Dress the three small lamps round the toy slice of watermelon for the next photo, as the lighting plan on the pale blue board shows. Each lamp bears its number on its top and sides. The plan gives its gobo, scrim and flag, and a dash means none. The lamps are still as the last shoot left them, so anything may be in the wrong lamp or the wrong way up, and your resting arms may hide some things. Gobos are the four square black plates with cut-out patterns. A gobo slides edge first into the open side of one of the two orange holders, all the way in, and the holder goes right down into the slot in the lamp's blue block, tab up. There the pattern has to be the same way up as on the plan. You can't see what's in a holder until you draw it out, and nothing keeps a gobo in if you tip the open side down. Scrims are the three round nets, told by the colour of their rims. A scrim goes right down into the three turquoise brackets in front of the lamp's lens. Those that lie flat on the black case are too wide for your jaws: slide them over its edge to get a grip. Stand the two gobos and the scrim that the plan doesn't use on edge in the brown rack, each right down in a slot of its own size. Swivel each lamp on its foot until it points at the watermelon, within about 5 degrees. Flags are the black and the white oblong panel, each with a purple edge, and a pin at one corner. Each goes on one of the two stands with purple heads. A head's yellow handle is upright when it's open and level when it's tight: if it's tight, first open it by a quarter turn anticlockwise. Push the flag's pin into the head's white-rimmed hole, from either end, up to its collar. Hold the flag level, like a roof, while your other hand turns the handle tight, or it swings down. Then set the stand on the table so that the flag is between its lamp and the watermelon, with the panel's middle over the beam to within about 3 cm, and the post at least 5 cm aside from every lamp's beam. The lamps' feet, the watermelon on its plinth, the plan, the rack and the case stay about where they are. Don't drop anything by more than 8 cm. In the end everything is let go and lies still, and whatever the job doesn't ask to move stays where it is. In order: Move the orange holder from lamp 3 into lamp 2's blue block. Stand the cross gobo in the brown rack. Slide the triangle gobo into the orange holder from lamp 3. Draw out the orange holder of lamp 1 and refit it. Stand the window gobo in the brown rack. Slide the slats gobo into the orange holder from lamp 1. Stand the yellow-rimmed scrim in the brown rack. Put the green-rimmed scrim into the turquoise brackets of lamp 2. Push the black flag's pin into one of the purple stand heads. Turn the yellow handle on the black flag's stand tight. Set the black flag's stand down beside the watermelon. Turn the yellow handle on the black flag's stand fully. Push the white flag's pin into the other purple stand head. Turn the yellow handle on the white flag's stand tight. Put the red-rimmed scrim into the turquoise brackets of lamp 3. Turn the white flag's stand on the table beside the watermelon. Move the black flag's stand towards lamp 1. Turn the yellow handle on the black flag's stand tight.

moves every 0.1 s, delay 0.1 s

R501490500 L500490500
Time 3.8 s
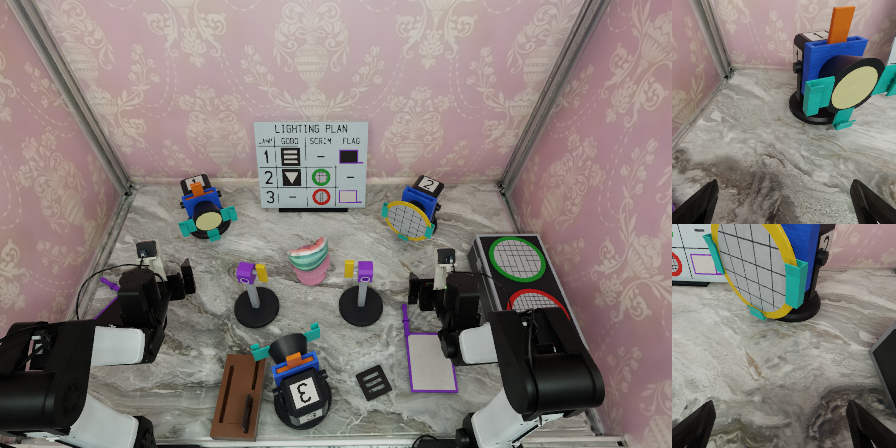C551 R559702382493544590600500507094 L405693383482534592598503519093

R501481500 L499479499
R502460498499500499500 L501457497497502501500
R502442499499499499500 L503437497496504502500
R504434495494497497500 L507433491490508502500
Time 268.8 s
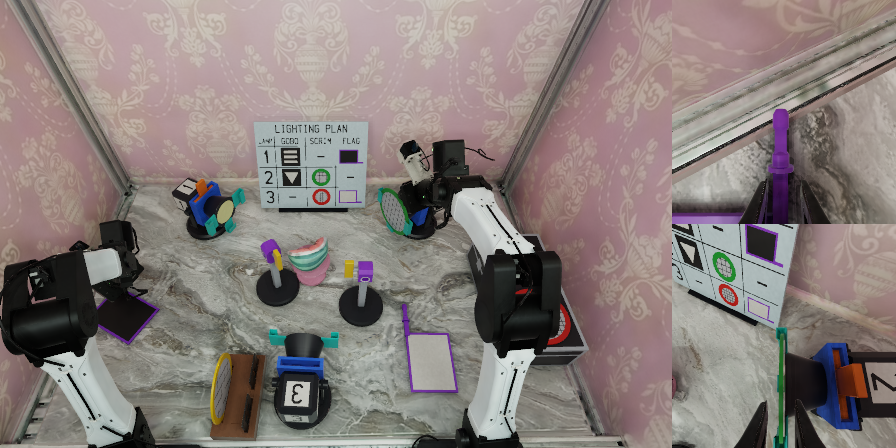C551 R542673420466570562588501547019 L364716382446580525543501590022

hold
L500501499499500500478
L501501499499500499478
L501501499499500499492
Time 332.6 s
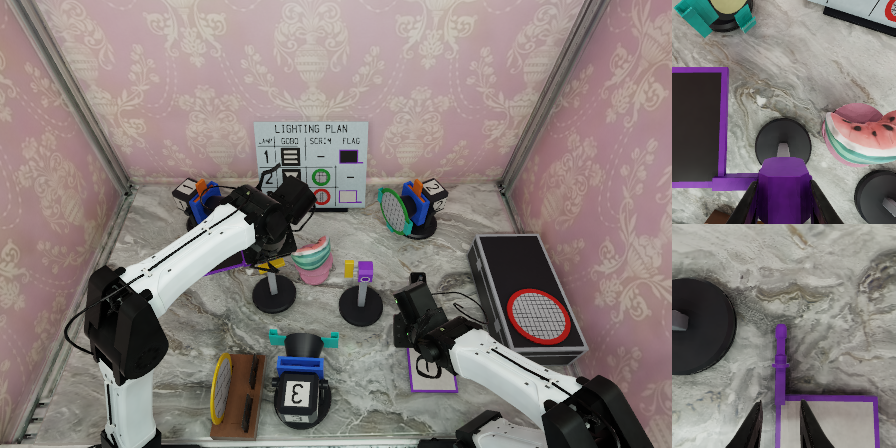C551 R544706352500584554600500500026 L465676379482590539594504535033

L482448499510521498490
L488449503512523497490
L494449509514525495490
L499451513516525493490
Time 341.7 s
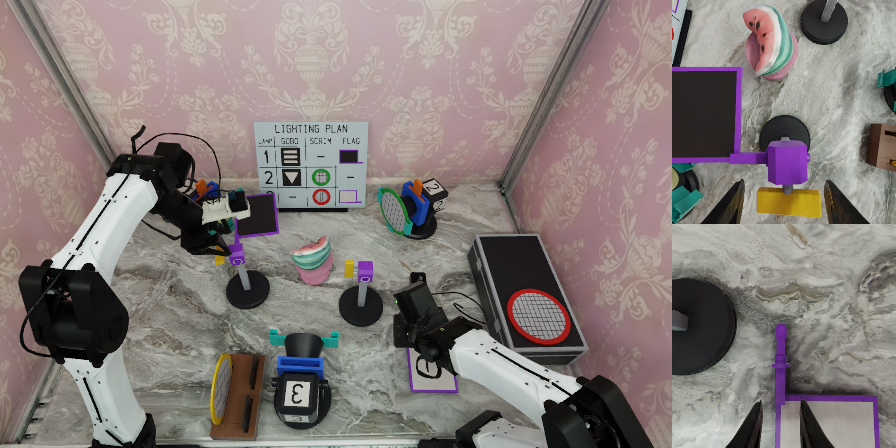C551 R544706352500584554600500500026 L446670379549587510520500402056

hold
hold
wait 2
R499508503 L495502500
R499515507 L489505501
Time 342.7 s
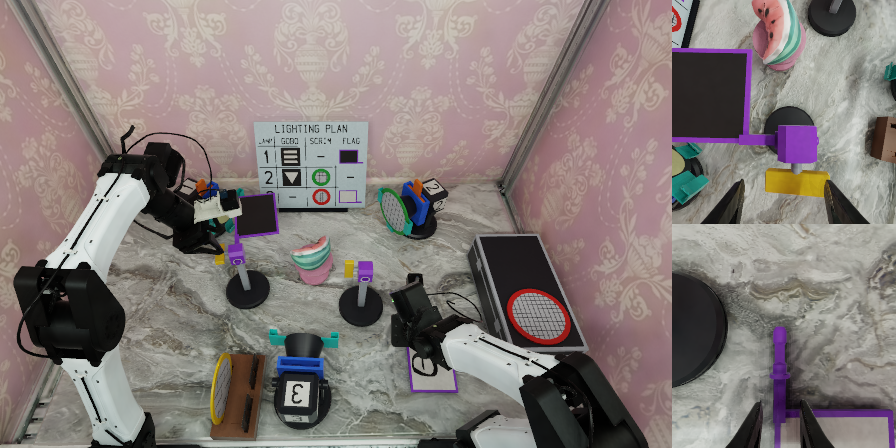C551 R544712354502585552600499499026 L442671380548587512522501402056

R499512503 L502511497499502498500
R499512502 L503510498
R499511500 L503508499501502498500
R499508500 L503509499501502498500
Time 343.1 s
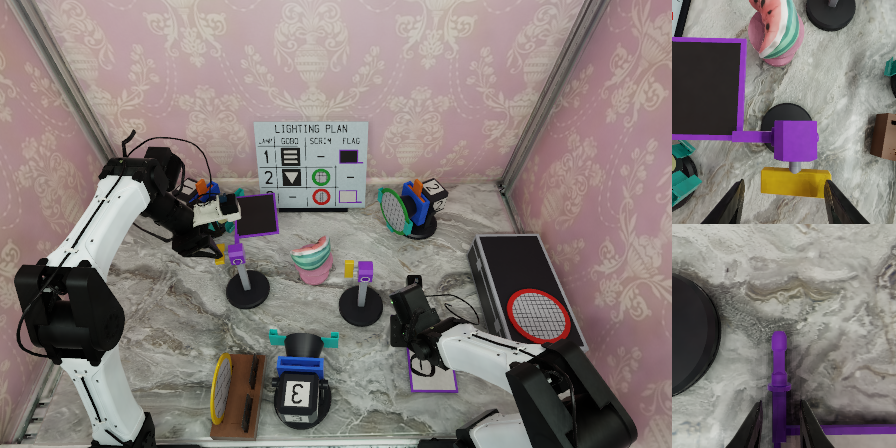C551 R544715355501585553600500498026 L441673379548587510522499402056

R500505499 L503510499501502498500
R500504498 L503508499501502498500
R500505497 L503506500502502498500
R501505497 L503504500502502498500
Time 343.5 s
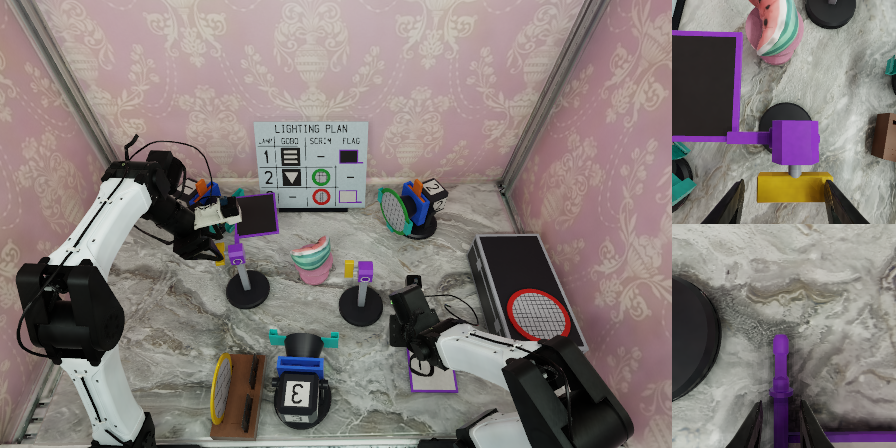C551 R544715356501584554600500498026 L441675379548587509522498402056

R500504497 L503504500502502499500
R500502499 L503504500502502499500
L503504500502502499500
L502504500
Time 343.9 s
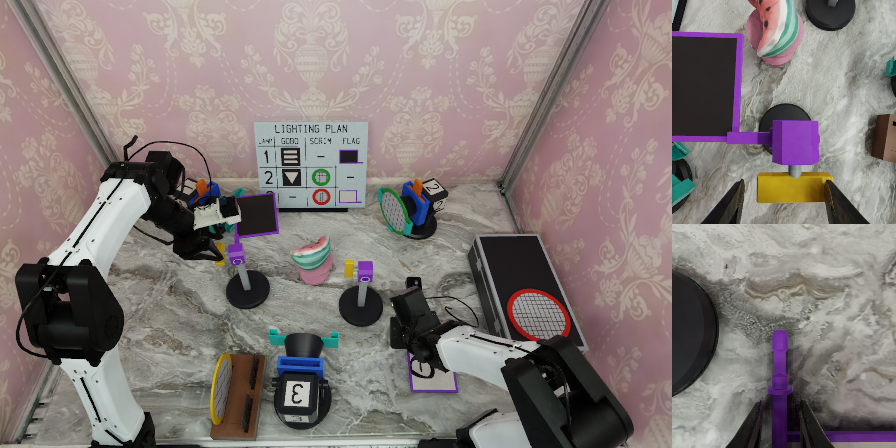C551 R544716355500584554600500499026 L441675379549587510522499402056

L500504501
L500504501
L500504501
L500504501
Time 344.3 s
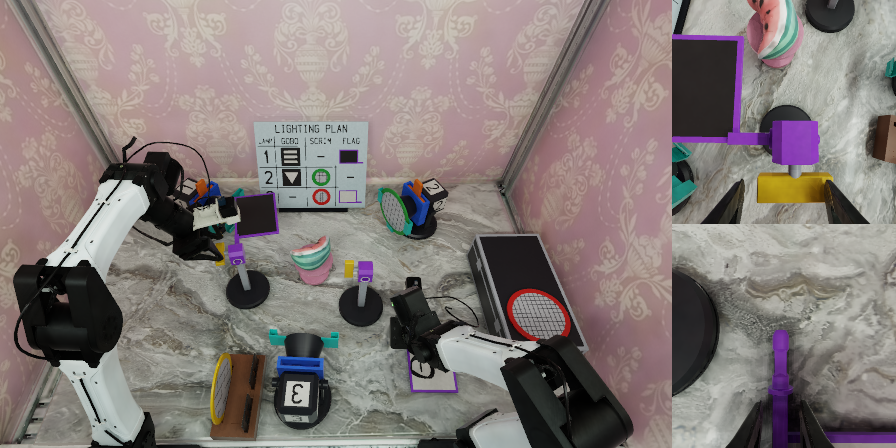C551 R544716355500584554600500499026 L441675379550586510521499402056

L500504501
L500504501
L500505501
L500504501
L500504501
R500501499499500499474 L500499501
R500501499499500499474 L499494501
R500495499499500499491 L499487500
R500489499499500499492 L498480500
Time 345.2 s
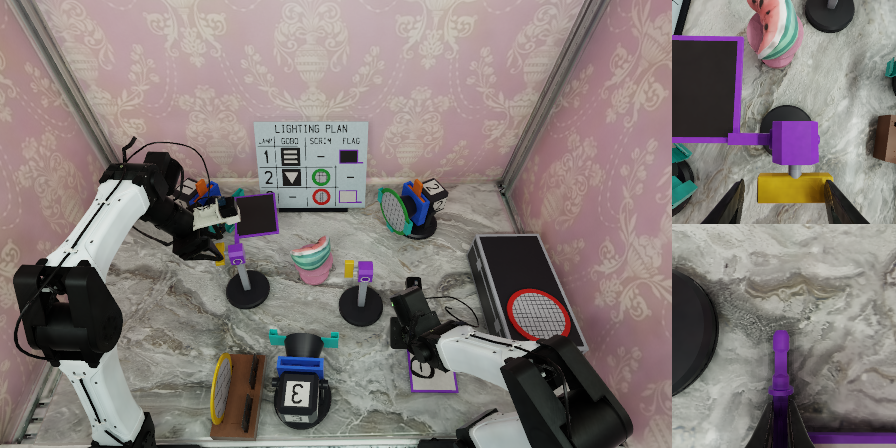C551 R544716355500584554600500499010 L441675379550586511521500402056

R500478499499500499492 L495475498
R500467500 L492473495
R498465504 L494481492497500500500
R497470505 L495489492496499500500
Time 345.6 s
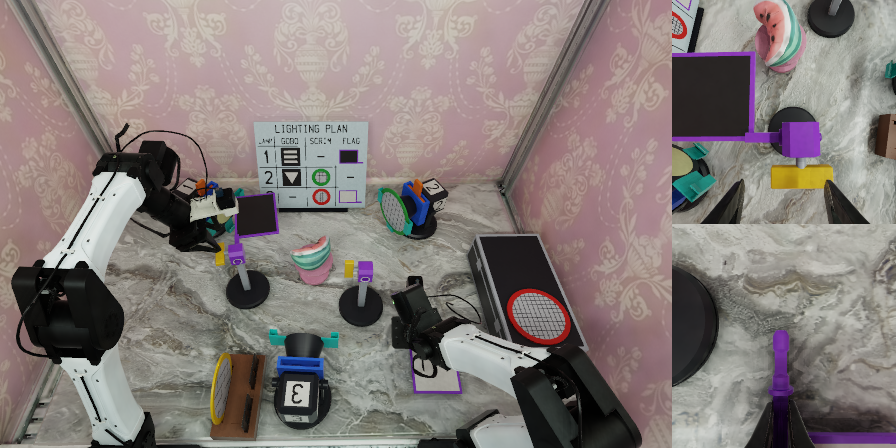C551 R545712354501585552600499499010 L441669381549586513519504402056

R499479502 L497495492496499500500
R499482501 L498496494496499500500
R498480503 L498496495
R496478506504500501491 L498495496
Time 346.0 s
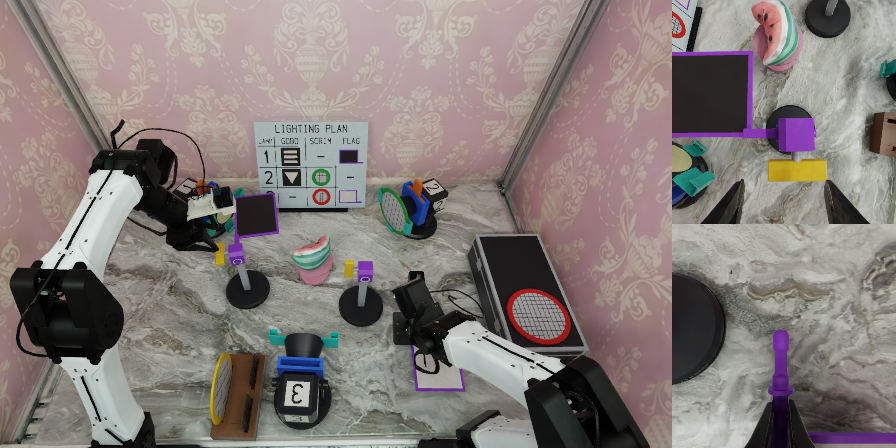C551 R545709353502586550600498499010 L440668380549586511519502402056

R496481507504500501491 L498495497
R496483507504500501491 L499497498
R497485507504500501491 L499499498
R497485508504500502491
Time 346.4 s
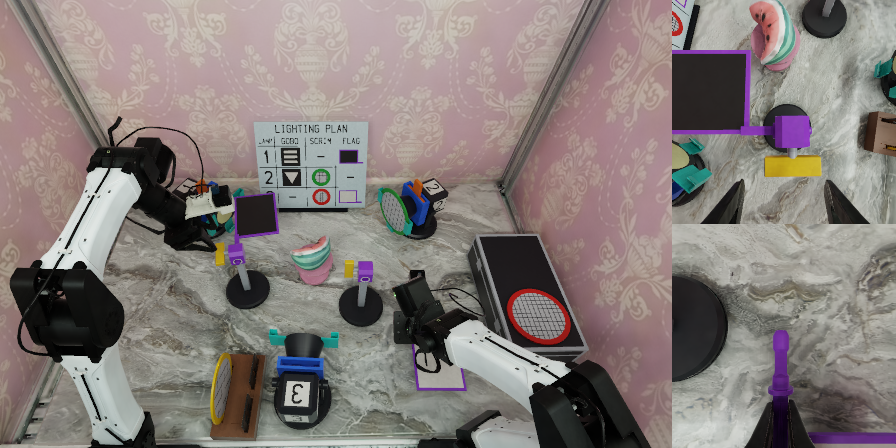C551 R545708353502587550600498499010 L440667379549586510520500402056

R497484508505500502491
R496484508505500502491
R496486508504500501491
R497492505
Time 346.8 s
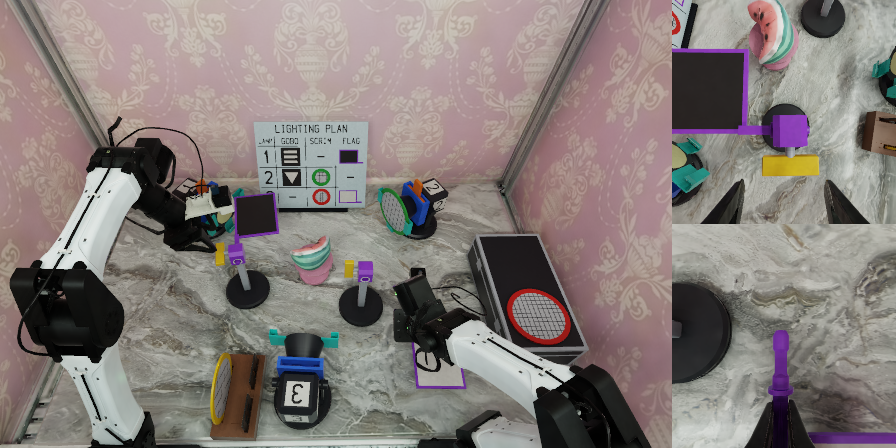C551 R545705354501585552600499499010 L440667378549587509520499402056

R500497502
R502501499
R502501499
hold
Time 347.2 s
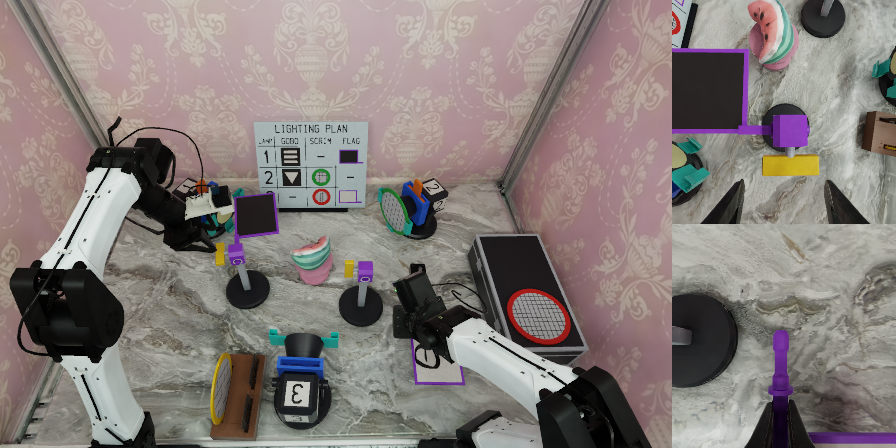C551 R544704355501585553600500499010 L440667378549587509520499402056

hold
hold
hold
hold
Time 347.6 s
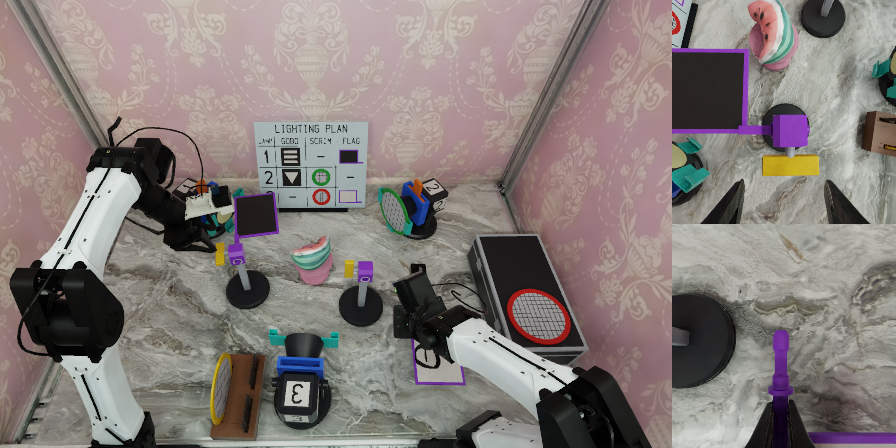C551 R545704355502585553600499498010 L440667378549587509520499402056

R497493495499501500491 L509495497503501498500
R495486490498502499491 L519491492504501497500
R490475486497504498491 L531487486506500494500
R487467483496506497491 L541479480508500490500
R490470482495507496491 L542473481510499488500
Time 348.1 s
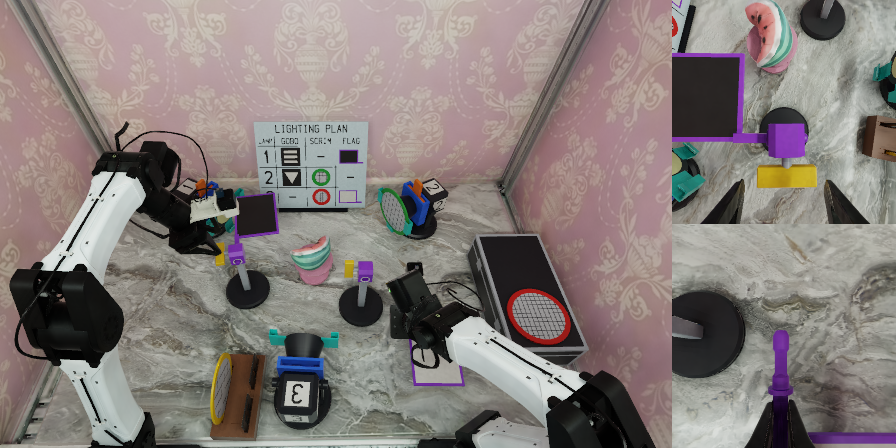C551 R541698353503585552600498499010 L443668377550586510520500402056

R489474481495507495491 L544472486511499485500
R488478481495507495491 L546475488510498482500
R485480484495506495491 L546480489509499481500
R479484489496503496491 L547479490509499479492
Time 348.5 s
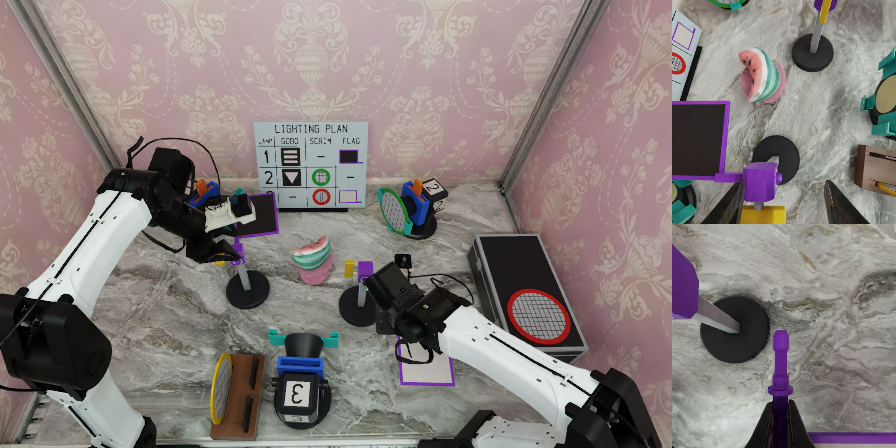C551 R534687349505586551600496497010 L455663371558580517521506402056

R475487492498501497491 L547477493509500478492
R475491494498500498491 L544476495509500479500
R475494496499499499491 L547476495509502476500
R476496499500498500491 L549477494508502474500
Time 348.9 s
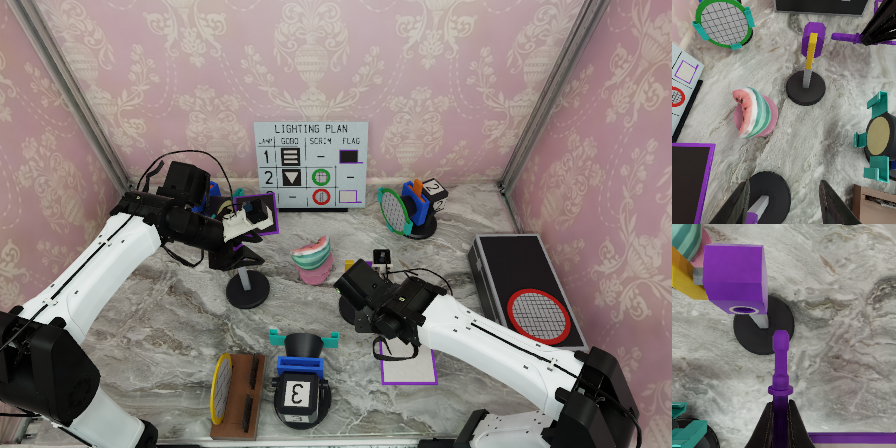C551 R523682347504586551600496499010 L468662368569569522523507403049

R483499499 L540478495507503478500
R492501500 L541476497508504476492
L544475498508504474492
L548481494507506471492
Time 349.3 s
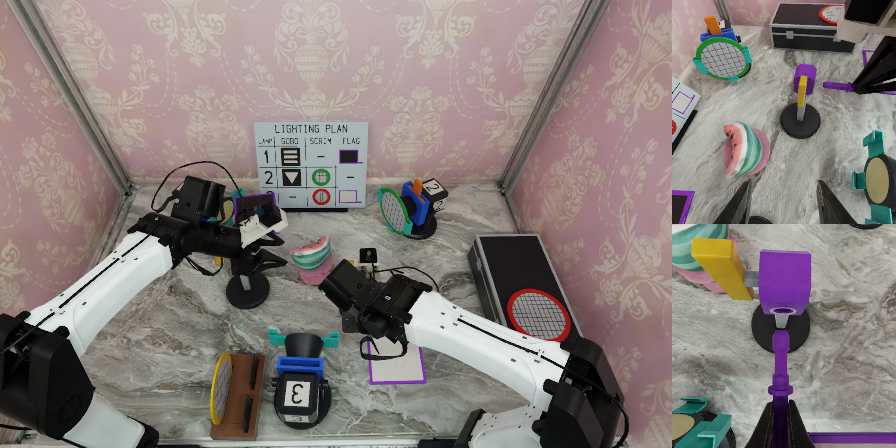C551 R518681347502586551600497502010 L479662367580556523524505403043

L550482494507507470495
L547486497507508468492
L544493500507508468494
L535504501506507471493
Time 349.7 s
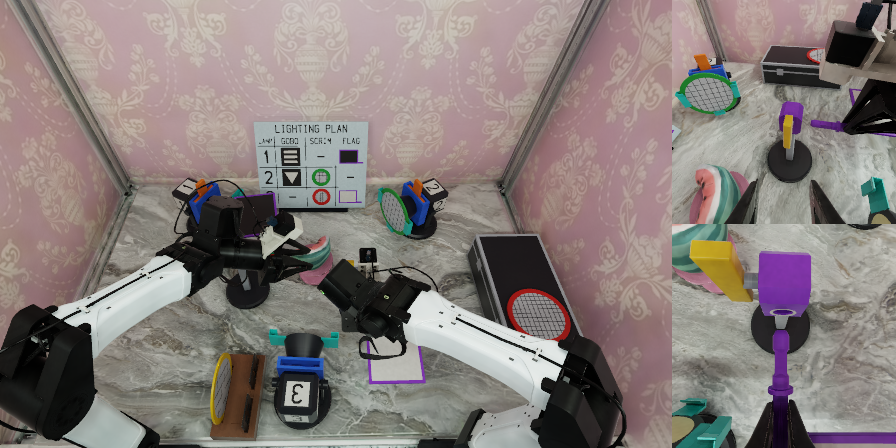C551 R518681348502586551600497501010 L492665366591536520521500402033

L526504500507506475500
L519496498509505477500
L515488497511505480500
L511483494510504484500
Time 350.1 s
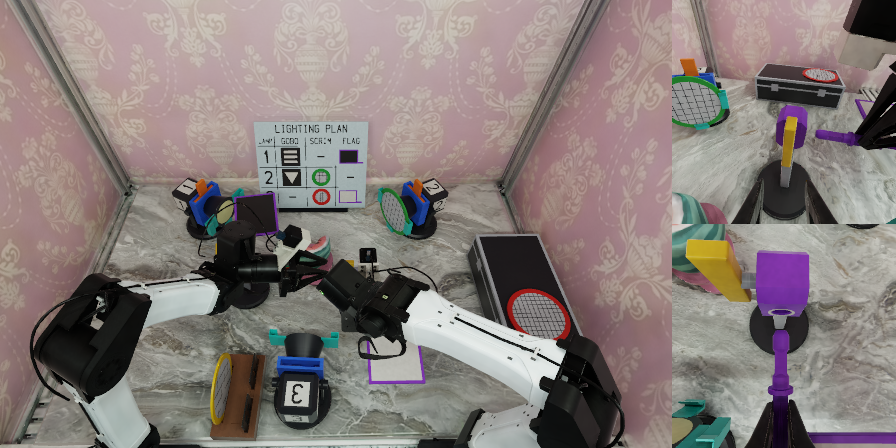C551 R518681347503586551600496501010 L499675368597519517519493402028

L506486493509503487500
L503489493508503490500
L502496493506503492500
L502500493505502493500
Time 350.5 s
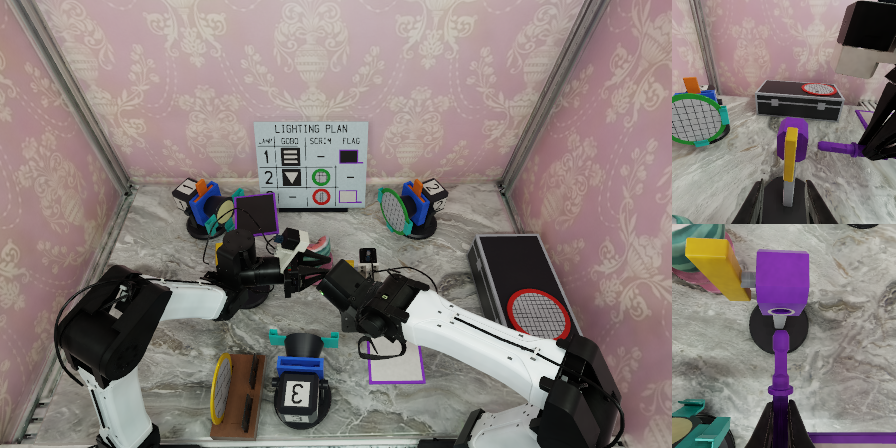C551 R518681347503586551600496501010 L501675368598509517517496402028

L501501493505502494500
L501500493505501494500
L500500494505501494500
L500498494504501495500
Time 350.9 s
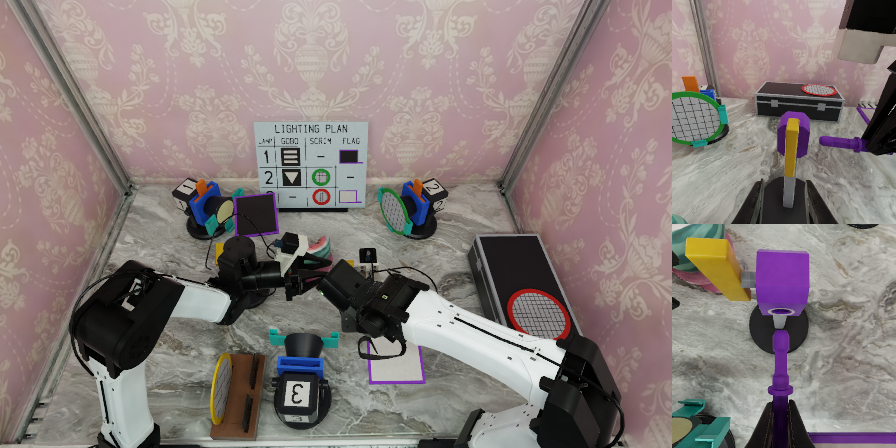C551 R518681347503586551600496501010 L501677368598505517517496402028

L500496494504501496500
L500493494504501497500
L500493494504501497500
L500494494504501497500
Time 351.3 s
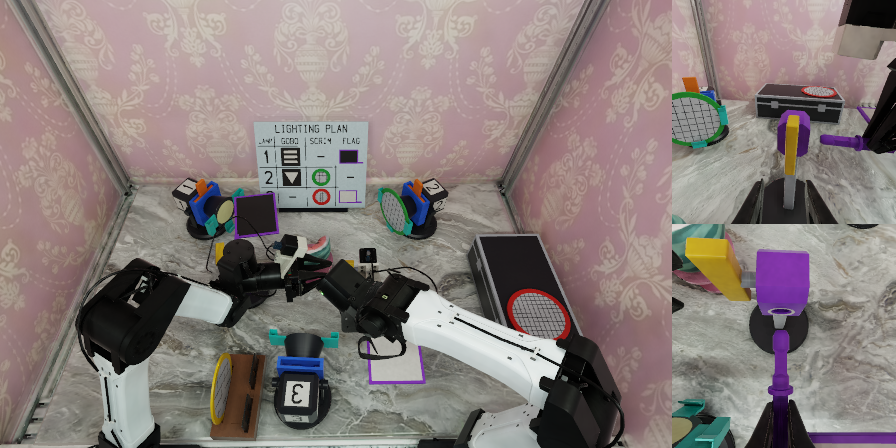C551 R518681347503586551600496501010 L501678368599504517517496402028

L500494493504501497500
L500495495503501498500
L501496496
L502497497
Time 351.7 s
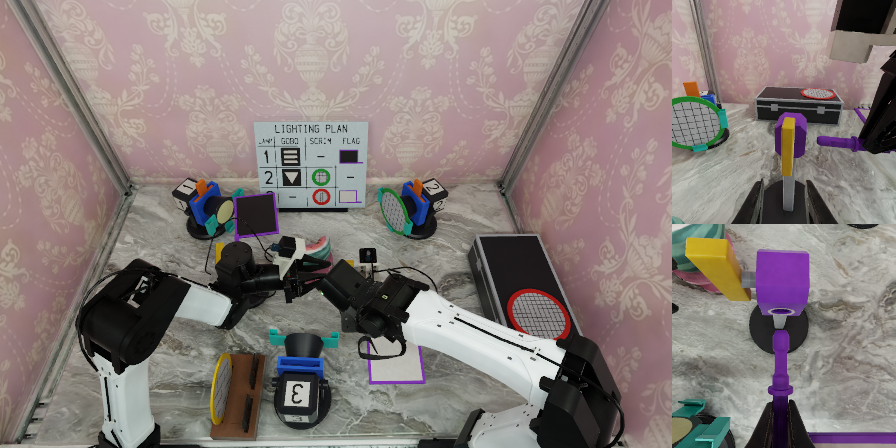C551 R518681347503586551600496501010 L501677368599501517517498401028

L501499497
L501500498
hold
hold
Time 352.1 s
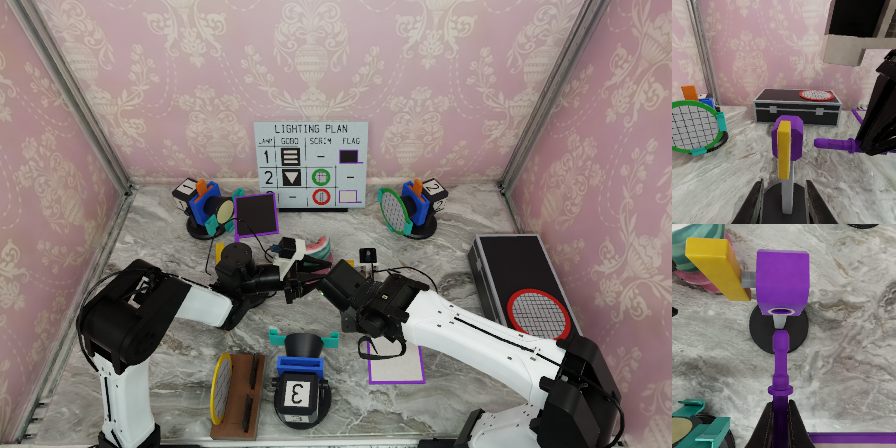C551 R518681347503586551600496501010 L501677367599501516516499401028

hold
L509500501
L516500501500501500500
L517500502
L516500507
L513501510
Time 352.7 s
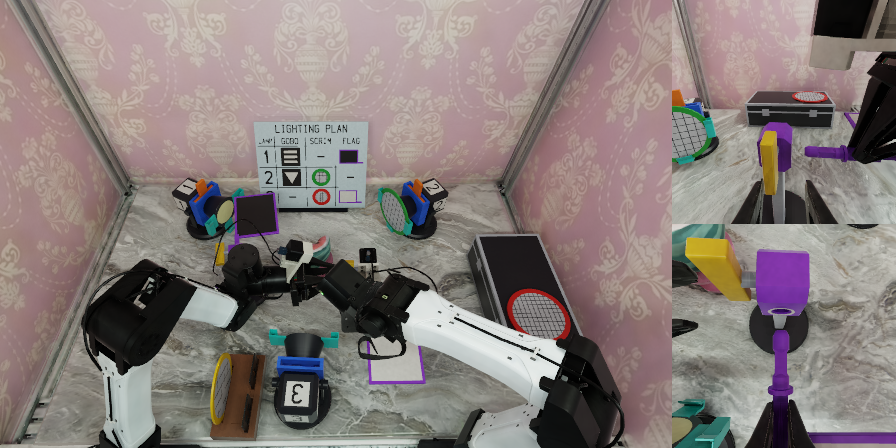C551 R518681347503586551600496501010 L505676365599500512512500401028

L512501511499497500500
L512502511498497501500
L508503511498497501500
L509503510498497501500
